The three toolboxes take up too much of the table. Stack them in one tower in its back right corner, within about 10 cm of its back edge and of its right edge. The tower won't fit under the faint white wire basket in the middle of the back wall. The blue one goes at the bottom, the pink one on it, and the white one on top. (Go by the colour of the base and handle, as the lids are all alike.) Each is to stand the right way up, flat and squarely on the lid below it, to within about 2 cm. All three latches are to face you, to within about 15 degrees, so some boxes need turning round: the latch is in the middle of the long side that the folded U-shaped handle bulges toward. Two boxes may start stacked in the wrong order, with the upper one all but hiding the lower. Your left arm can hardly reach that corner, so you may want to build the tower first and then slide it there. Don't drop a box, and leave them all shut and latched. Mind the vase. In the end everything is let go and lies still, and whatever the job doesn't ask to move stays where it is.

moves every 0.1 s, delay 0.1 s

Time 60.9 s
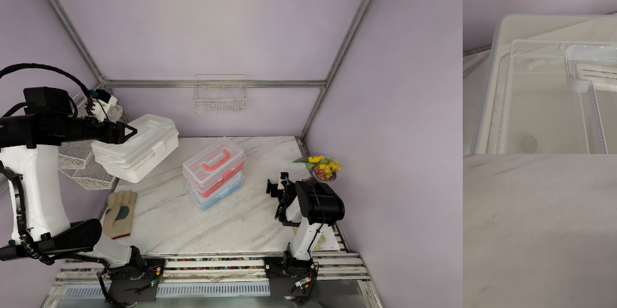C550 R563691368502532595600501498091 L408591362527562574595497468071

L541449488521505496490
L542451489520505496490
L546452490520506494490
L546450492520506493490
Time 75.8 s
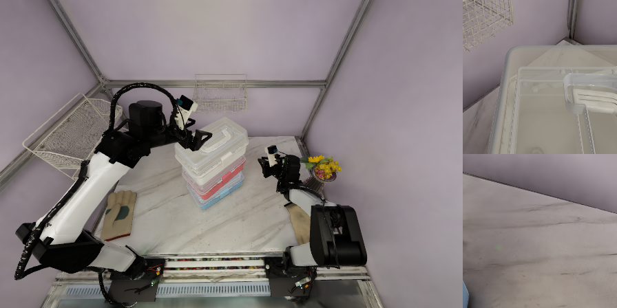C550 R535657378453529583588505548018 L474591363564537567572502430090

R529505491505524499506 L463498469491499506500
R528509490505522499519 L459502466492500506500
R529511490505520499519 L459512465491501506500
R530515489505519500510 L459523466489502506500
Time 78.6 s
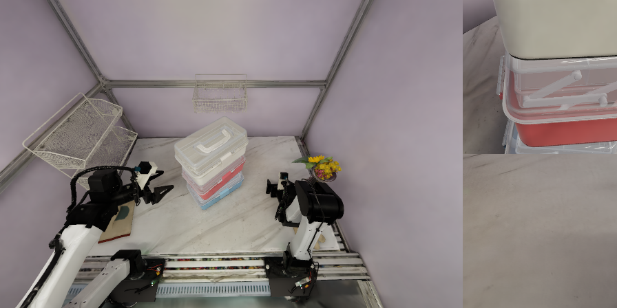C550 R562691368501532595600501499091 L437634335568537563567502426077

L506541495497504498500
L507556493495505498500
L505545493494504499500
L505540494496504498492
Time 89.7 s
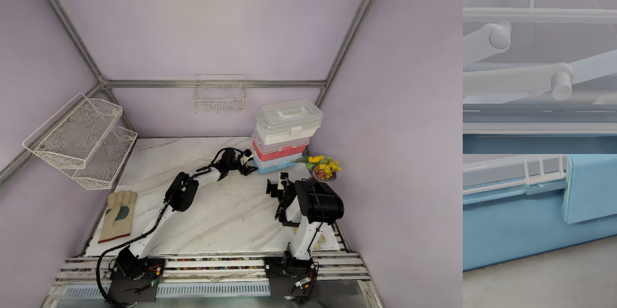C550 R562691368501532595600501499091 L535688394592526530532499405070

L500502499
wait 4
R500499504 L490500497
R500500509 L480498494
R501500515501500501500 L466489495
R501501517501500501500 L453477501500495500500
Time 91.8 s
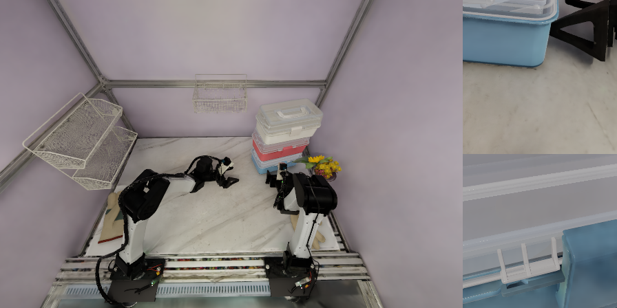C550 R564690382501527596600501499091 L504676369587535533538493408081

R498502518 L449451513506479501500
R499500528 L448452511506479501505
R500499537 L447455509505479502505
R501497532 L455465512504482502500
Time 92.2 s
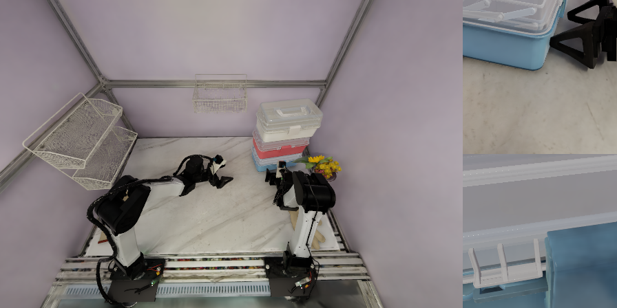C550 R564692387500529596600501500091 L495666365584535542547495412089

R500496534 L461470516504484502500
R501496535502503500500 L466476517504485502500
R500497540 L469483516503486502500
R499497541 L472482517504487501500
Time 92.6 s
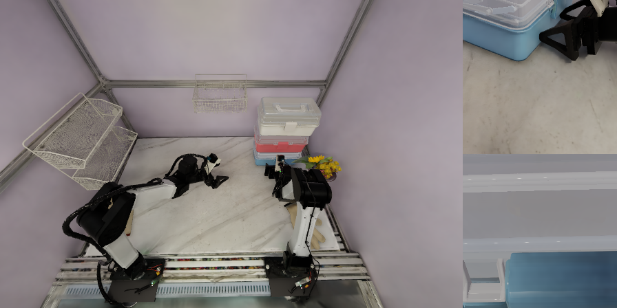C550 R564692396500529596600501500091 L490661364581536547551496414090

R498497530 L475480520505488500500
R498497522 L476480520505488500500
R497498506 L476480520505488500500
R497498495 L476480520505489500500
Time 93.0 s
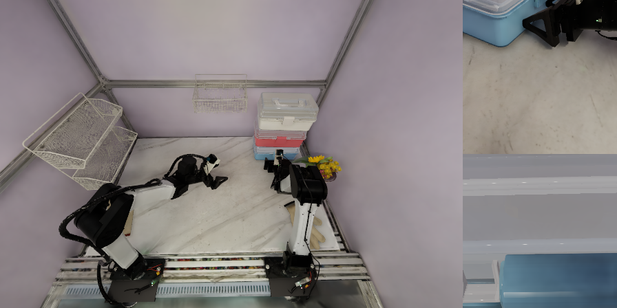C550 R565691406502528596600501498091 L488661364579537548553496415090

R496496478 L480481518505490500500
R496495464 L488488511503494500500
R496487462502500500500 L496496505501497500500
R494473466504499500500 L499500502
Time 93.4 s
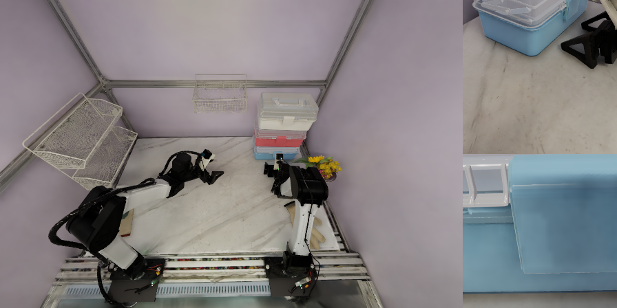C550 R565696398502532595600501498091 L483656368575535556560499420090

R492467467504498500500
R491466470504498500500
R490468474504497500500
R489475477502497500500
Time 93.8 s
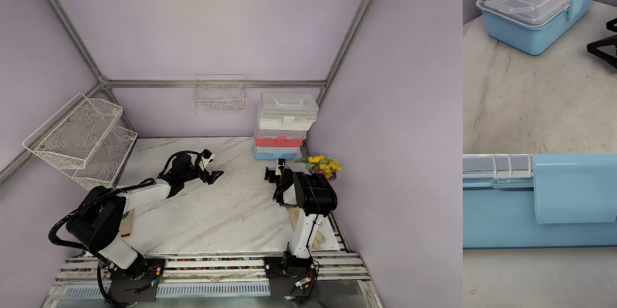C550 R564691388502533594600501498091 L483656368575535557561499421090

R487483478499497500500
R487487480498497500500
R488490484498497500500
R491493485498497500500
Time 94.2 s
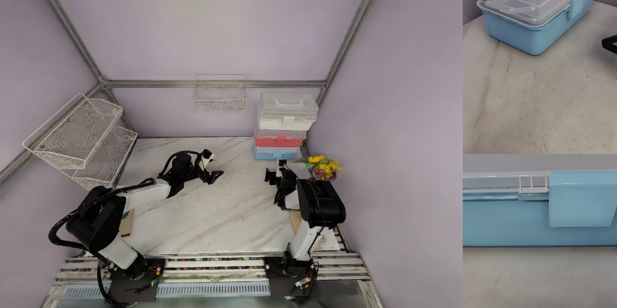C550 R561684381500532595600501500091 L483656368575535557561499421090

R493496489
R493495490
R492494490
R491493489
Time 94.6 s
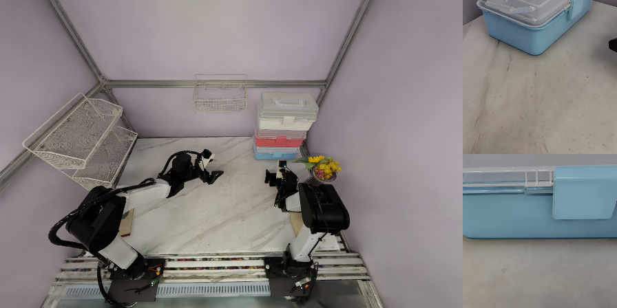C550 R561683379500533594600501500091 L483656368575535557561499421090

R491492489500497500500
R492492491
R493494493
R493496495
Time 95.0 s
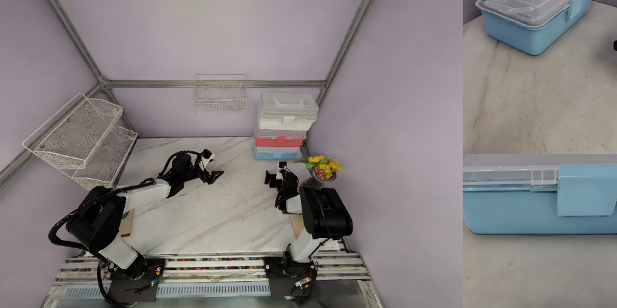C550 R560681376499534594600501501091 L483656368575535557561499420090

R493497496
R494497496
R494496496
R495496497
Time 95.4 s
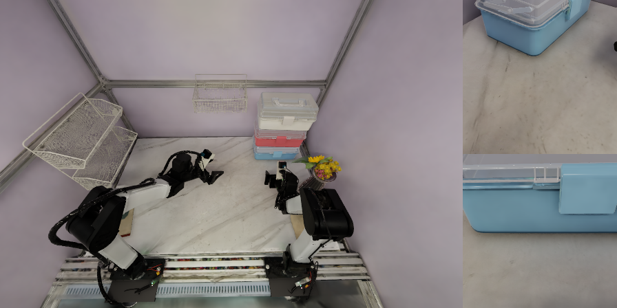C550 R559682376499534594600502501091 L483656368575535556560499420090

R496497498
R498499499
hold
hold
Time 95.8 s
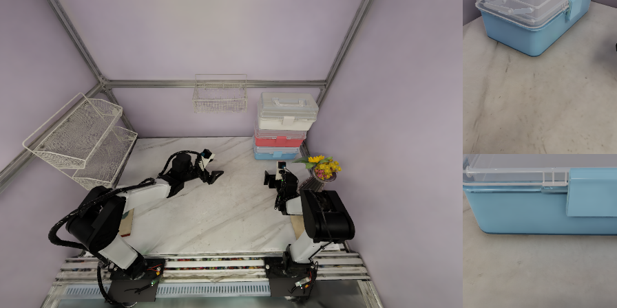C550 R558681375497534594600502502091 L483656368575535556560499420090

hold
hold
hold
hold
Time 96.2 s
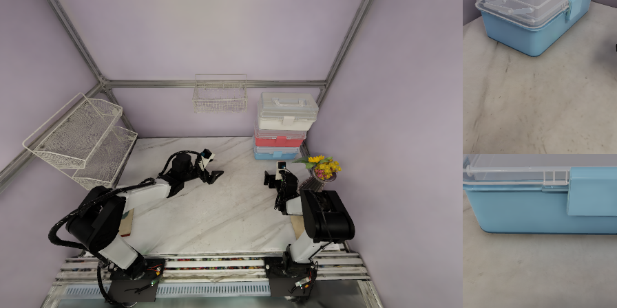C550 R558681375497534594600502503091 L483656368575535556560499420090

hold
hold
hold
hold
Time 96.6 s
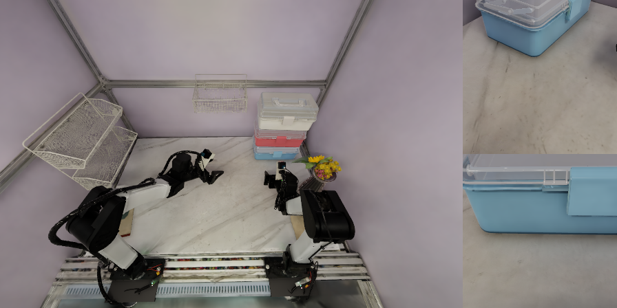C550 R558681375497534594600501503091 L483656368575535556560499420090

hold
hold
hold
hold
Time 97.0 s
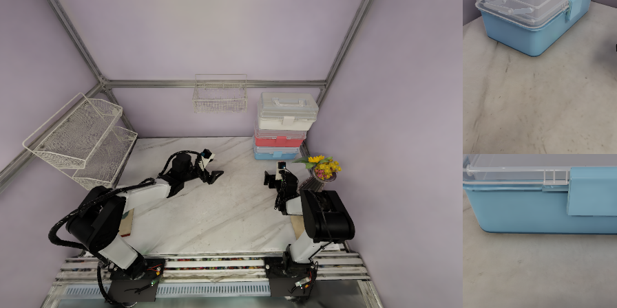C550 R558681375497534594600501503091 L483656368575535556560499420090

done
